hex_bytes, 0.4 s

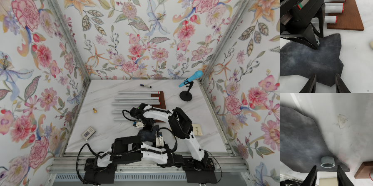R 86 863 360, 33 94 -7, 20 0 98, 34. L 116 848 271, -8 59 80, 100 1 9, 33. Camera 887, 0 77 63, 100 0 0

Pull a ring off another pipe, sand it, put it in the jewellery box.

8728007FC800800800A268008008007FF805808A5D
